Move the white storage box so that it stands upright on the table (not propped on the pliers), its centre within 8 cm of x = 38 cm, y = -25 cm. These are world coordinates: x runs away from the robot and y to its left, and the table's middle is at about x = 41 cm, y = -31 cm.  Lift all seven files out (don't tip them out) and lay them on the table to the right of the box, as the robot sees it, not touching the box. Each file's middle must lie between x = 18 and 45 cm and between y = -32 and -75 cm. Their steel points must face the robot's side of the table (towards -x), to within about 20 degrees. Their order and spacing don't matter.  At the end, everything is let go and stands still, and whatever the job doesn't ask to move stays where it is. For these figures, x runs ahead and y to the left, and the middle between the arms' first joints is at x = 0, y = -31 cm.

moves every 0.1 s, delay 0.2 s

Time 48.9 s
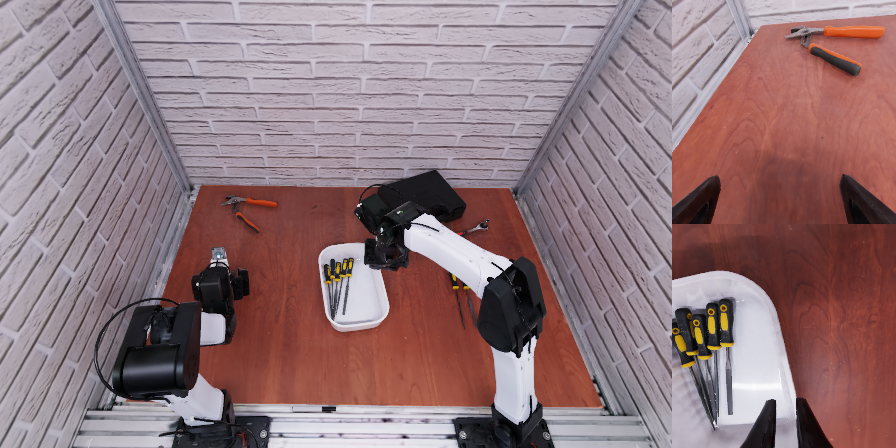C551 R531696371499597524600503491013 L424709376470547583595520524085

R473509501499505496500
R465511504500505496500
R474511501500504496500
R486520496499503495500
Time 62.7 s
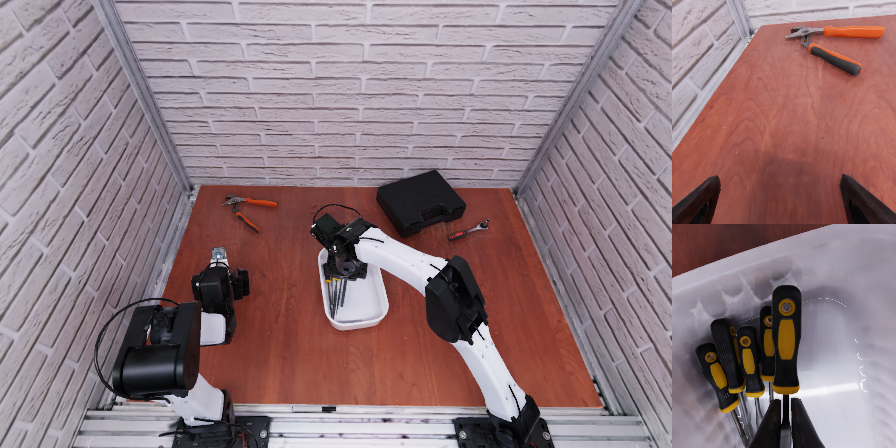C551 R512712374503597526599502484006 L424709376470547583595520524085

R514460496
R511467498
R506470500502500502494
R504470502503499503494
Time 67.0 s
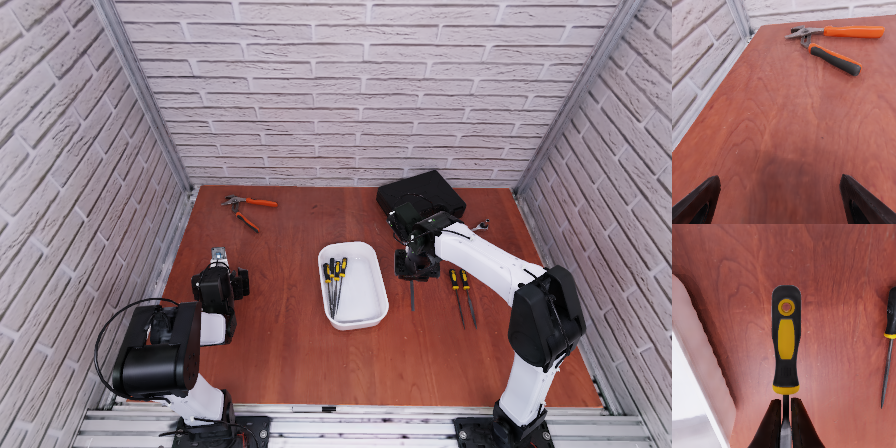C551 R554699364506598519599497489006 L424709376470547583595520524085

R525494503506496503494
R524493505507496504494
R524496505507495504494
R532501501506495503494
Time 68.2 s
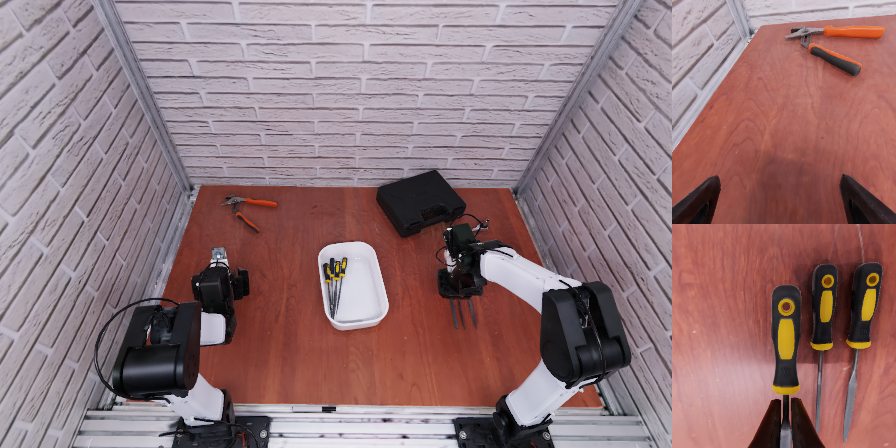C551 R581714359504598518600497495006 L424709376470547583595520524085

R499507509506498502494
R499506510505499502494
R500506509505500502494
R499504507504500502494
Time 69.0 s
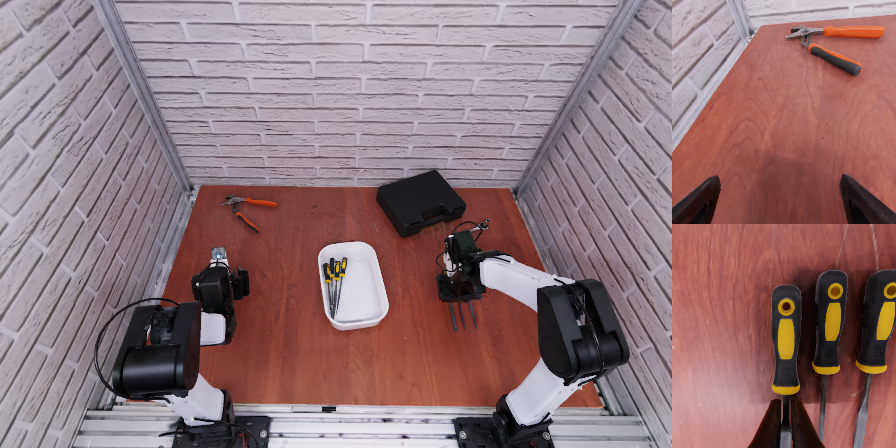C551 R582720360502597522600498497006 L424709376470547583595520524085

R498501506503500502494
R498498505503500502494
R499498504
R499498504
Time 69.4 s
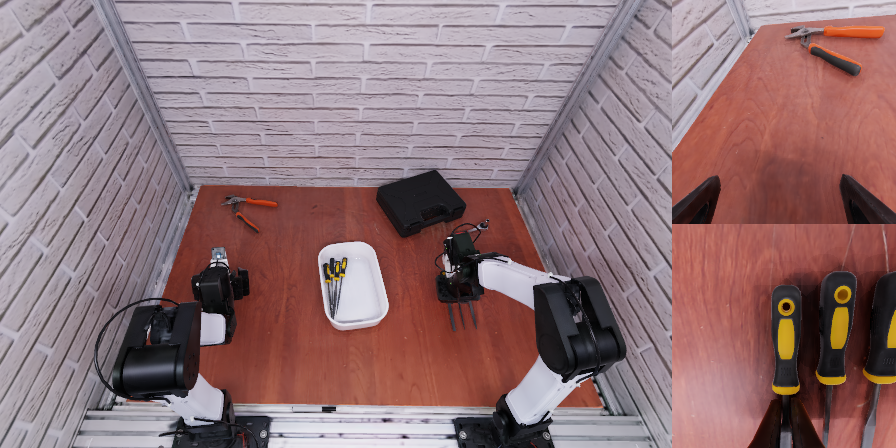C551 R582722361502597523600498498006 L424709376470547583595520524085

R499498504
R499498503
R499498502
R499498502
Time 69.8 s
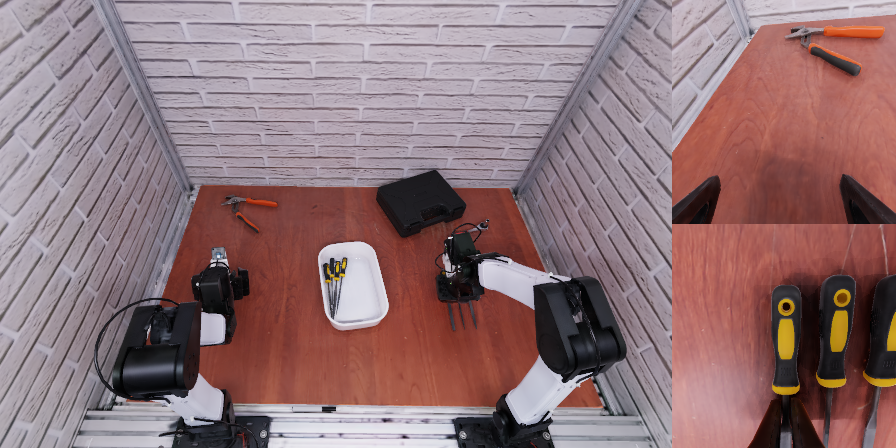C551 R582722361501597524600499497006 L424709376470547583595520524085

R500498501
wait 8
R500499500501500500514
R500498500501500500509
R499499501501500500507
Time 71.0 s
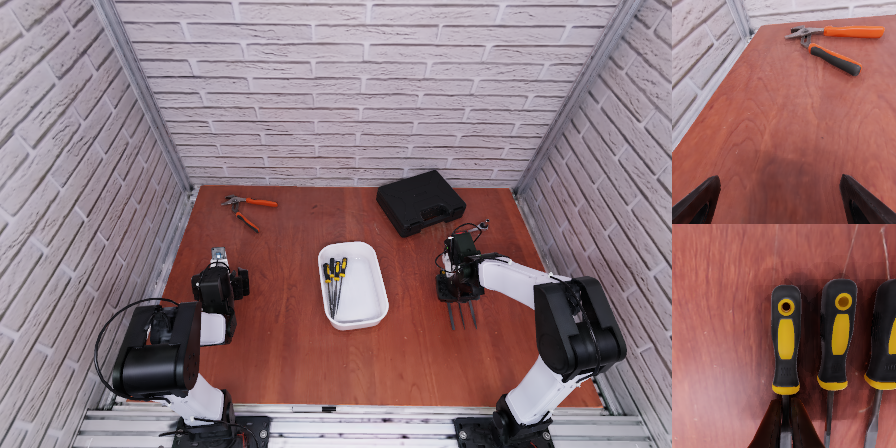C551 R582722362501597524600500498007 L424709376470547583595520524085

R499499501
hold
hold
hold
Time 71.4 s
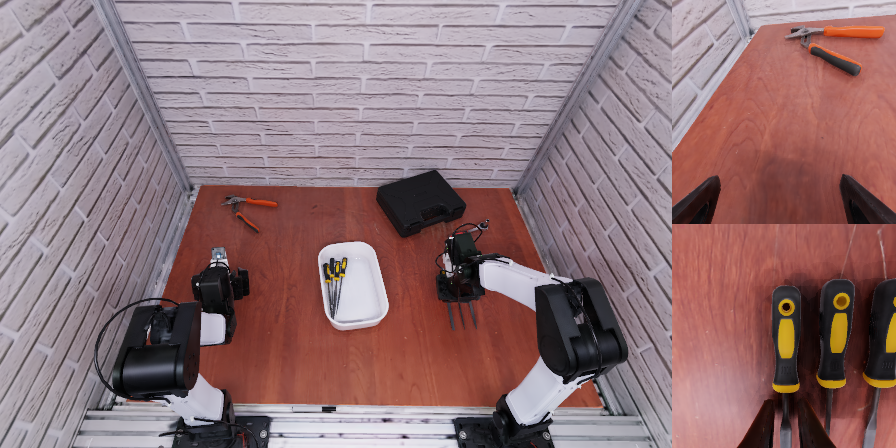C551 R582721362501597525600500498016 L424709376470547583595520524085

R499492500
R499484500
R488467502
R477453504499502501500
R466455505
R462466500497504500500
R464479494495505499500
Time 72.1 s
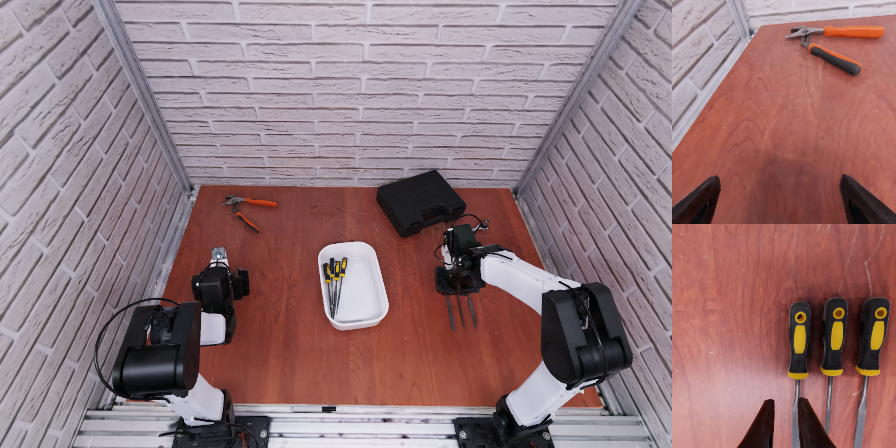C551 R577712364499596528600502498016 L424709376470547583595520524085

R479491493494506498500
R479495496494506497500
R476495498495507497500
R468490502496506497500
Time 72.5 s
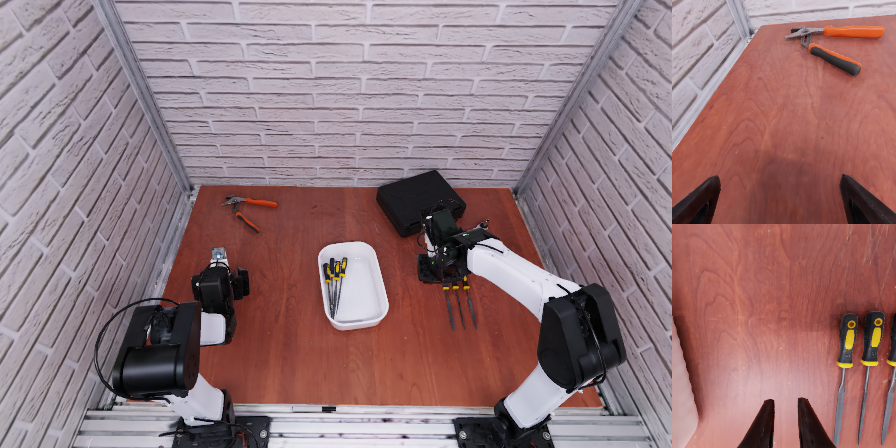C551 R564702365496596528600505499016 L424709376470547583595520524085

R474492500497505497500
R476495500497505497500
R475499499496506496500
R467498502496506497500
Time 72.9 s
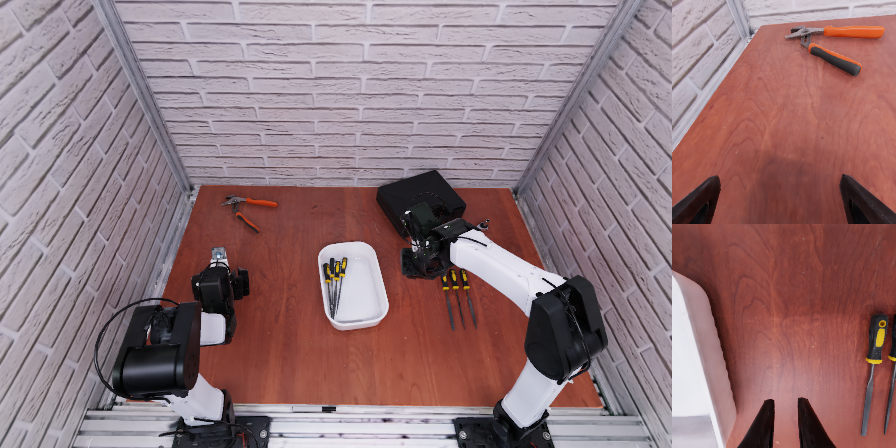C551 R553698366495596528600506497016 L424709376470547583595520524085

R473500501497505497500
R474502500497505497500
R473505501497506496500
R465506504497506496500
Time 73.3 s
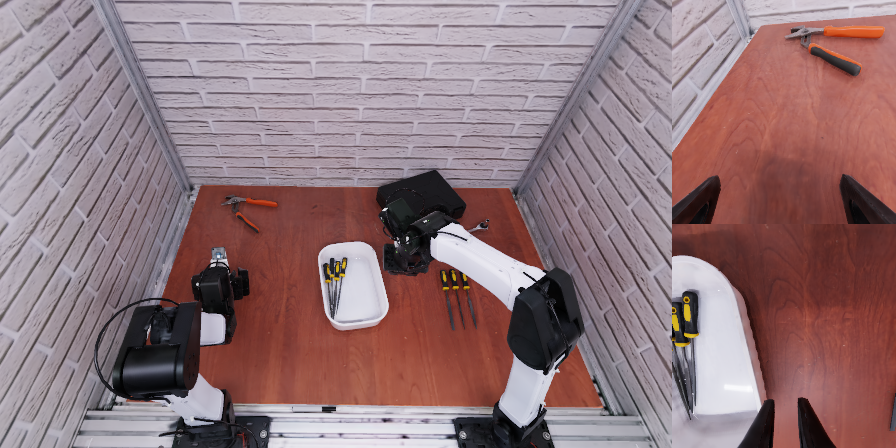C551 R543695367495596527600507495016 L424709376470547583595520524085

R472507501497504496500
R474507499497505496500
R474507500498505496500
R465506503498506496500
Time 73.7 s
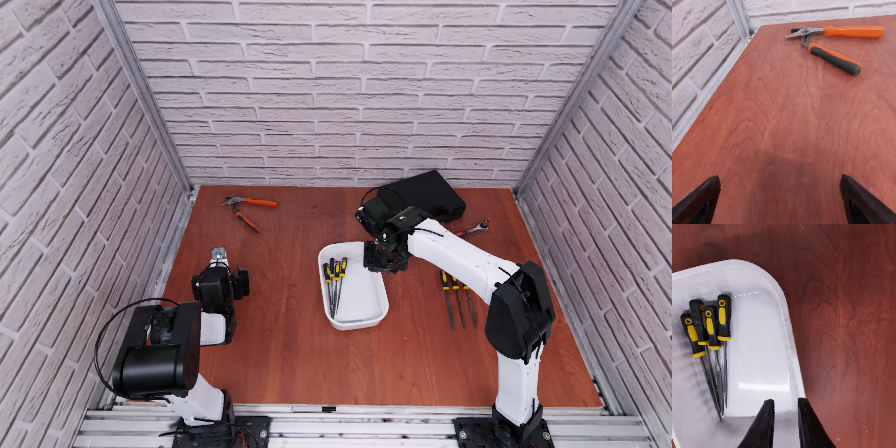C551 R531695369495596526599507493016 L424709376470547583595520524085

R473508501498504496500
R474514499497504496500
R476518499497505495500
R468520502498505495500
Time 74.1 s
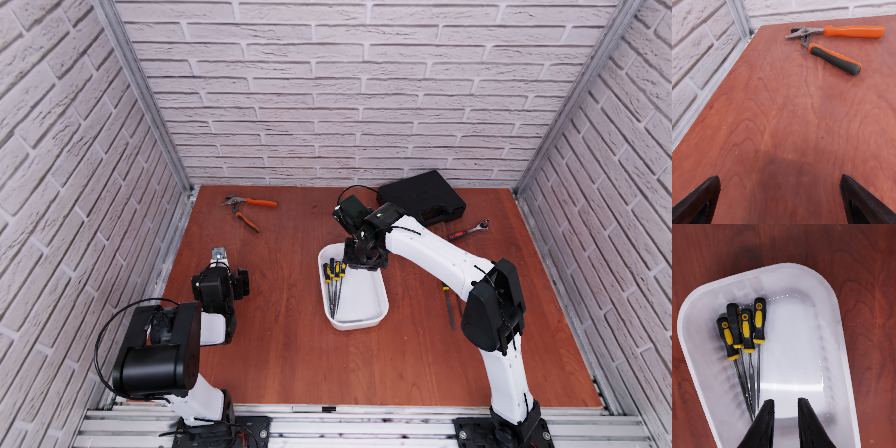C551 R519695370494596526599509491016 L424709376470547583595520524085

R475530500498504495500
R488536496498503495500
R500537497498503494500
R501534501499503495500
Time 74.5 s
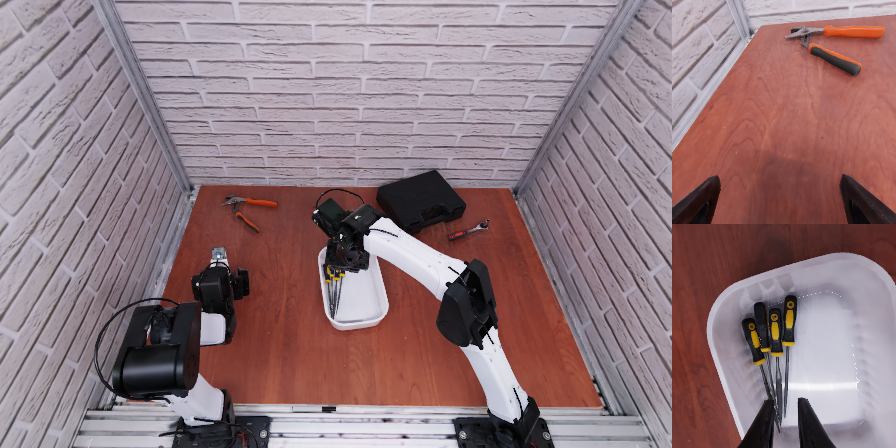C551 R509699371494597525599509489016 L424709376470547583595520524085

R499529505501503496500
R500528504501502496500
R502527503500502496500
R502526502500502496500
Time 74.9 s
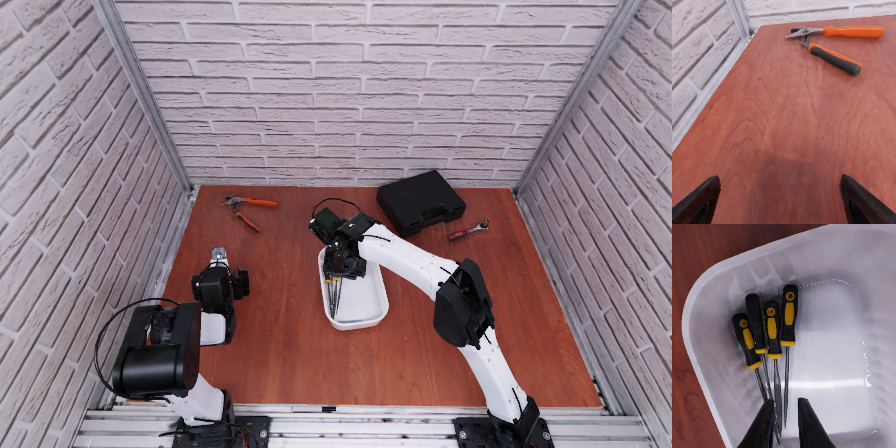C551 R508705370495597524599508487016 L424709376470547583595520524085

R502525502500502496500
R502526501499502496500
R503526501499501496500
R503524500499501495500
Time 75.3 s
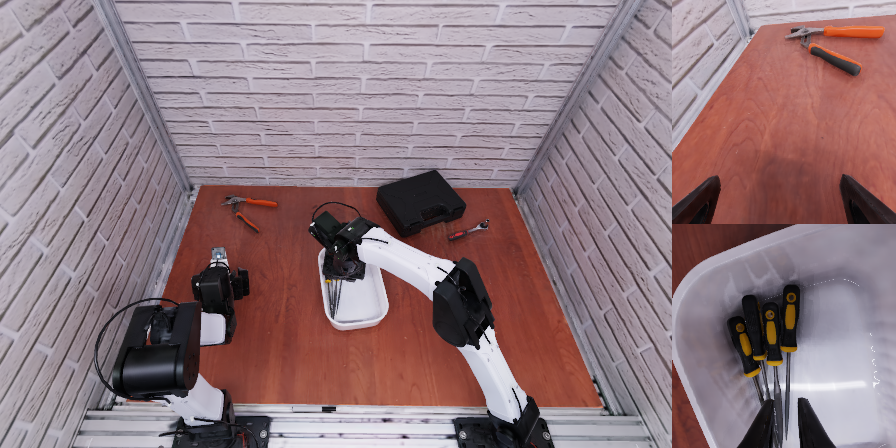C551 R508708371495597525599508487016 L424709376470547583595520524085

R503521500499501495500
R503517500499501496500
R503516500499501496500
R504515500499501496500
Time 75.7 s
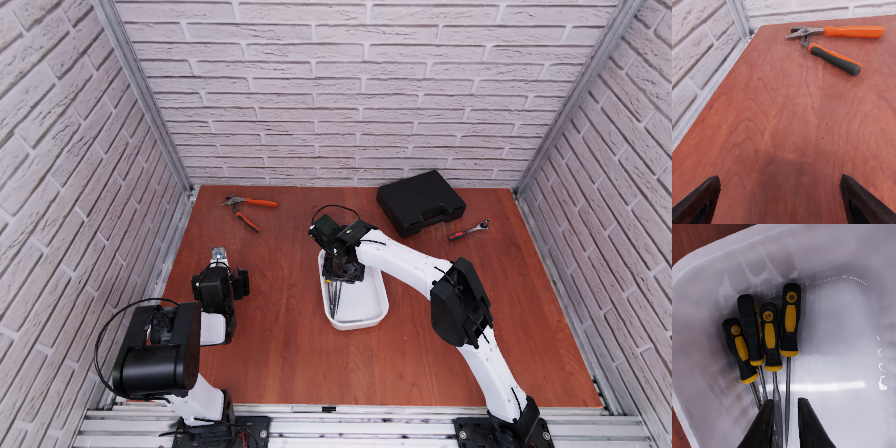C551 R508711371495597524599508487016 L424709376470547583595520524085

R504515499499501495500
R504514499499501496500
R503509499500501497500
R502503499
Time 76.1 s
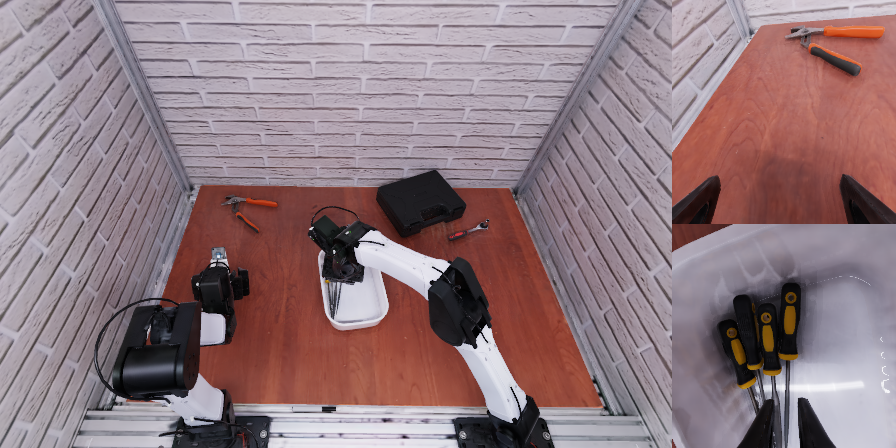C551 R508713371497597524599507486016 L424709376470547583595520524085

hold
hold
hold
hold
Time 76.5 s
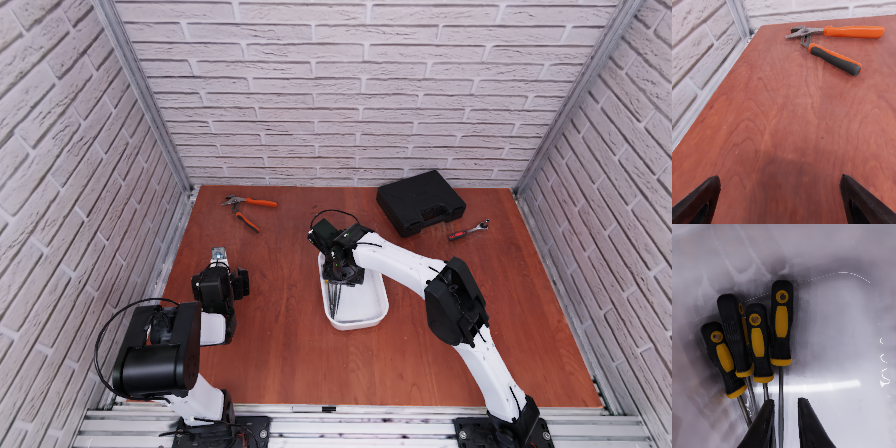C551 R509715371499597524599504485016 L424709376470547583595520524085

hold
R500498500
R500498500
R499498500
R499497500
R499497501
R499497501
R499497501
R499497500
R499497501
R499497501
R499497501
R499498501
R499503499
R500507499500501501500
R500511498
R501512497
R500511497
